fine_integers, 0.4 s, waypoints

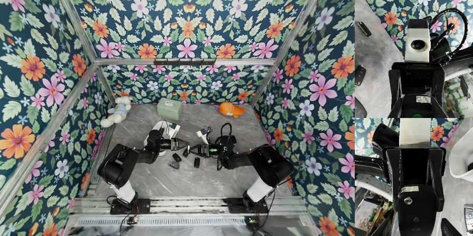R 236 -8 176, -1 100 -1, 49 0 -87, 55. L 266 7 191, 1 -100 -2, -48 -2 87, 32. Camera -122 67 896, 63 -1 -78, -1 -100 0
23560,-800,17560,-15394,-4103,-3878,5522,26555,679,19061,15511,-3957,3981,3232

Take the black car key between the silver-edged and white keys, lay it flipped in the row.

23532,-692,17391,-15442,-4033,-3829,5574,26555,679,19060,15512,-3954,3977,1609
